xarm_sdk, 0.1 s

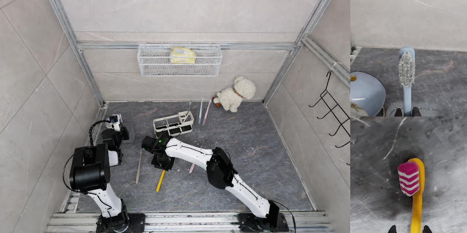R 249 135 24, 1 3 -100, -28 -96 -3, 26. L 449 363 130, 97 0 -24, 1 -100 6, 7. Camera -122 86 885, 64 -1 -77, -1 -100 1
right.set_servo_cartesian([248.7, 134.7, 23.6, -178.3, 0.0, -16.0])
right.set_gripper_position(232)
left.set_servo_cartesian([448.7, 363.3, 129.8, 166.9, -75.8, 13.2])
left.set_gripper_position(59)

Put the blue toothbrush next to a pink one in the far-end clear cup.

right.set_servo_cartesian([250.8, 131.4, 10.9, -179.6, 0.1, -16.5])
right.set_gripper_position(237)
left.set_servo_cartesian([450.7, 363.5, 134.4, 168.0, -78.3, 12.1])
left.set_gripper_position(0)
